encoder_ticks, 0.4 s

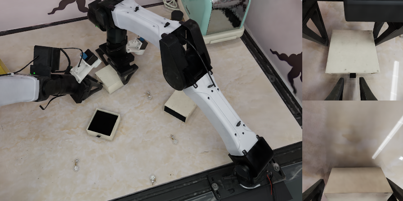R joints 29 150 140 -80 -9 94, 435 -52 27, -6 13 -99, -92 -39 1, 93. L joints -24 118 67 1 33 30, 400 23 29, 26 -71 -65, -93 -37 3, 27. Camera -107 -4 700, 50 -16 -85, -29 -96 0
2376,3754,3646,1139,1951,3122,93,1773,3386,2805,2060,2426,2395,27

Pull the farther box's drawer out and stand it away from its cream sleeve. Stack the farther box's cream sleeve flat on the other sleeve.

2377,3758,3651,1128,1953,3114,94,1765,3386,2804,2073,2407,2379,28
